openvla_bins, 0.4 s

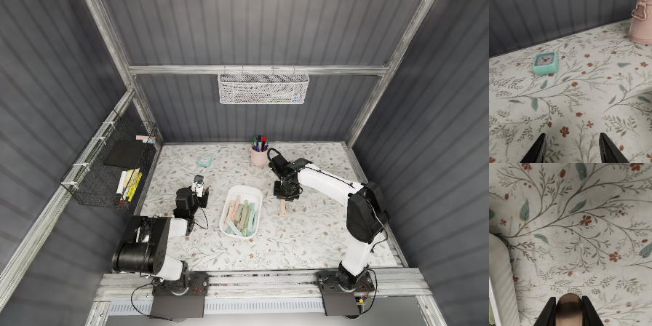R 170 153 880, -1 53 85, 99 15 -8, 21. L -196 117 923, 15 -45 88, 96 27 -3, 46. Camera 880, 0 -64 -77

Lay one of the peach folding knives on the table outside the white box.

162 130 128 127 124 117 0 137 123 114 146 134 151 126
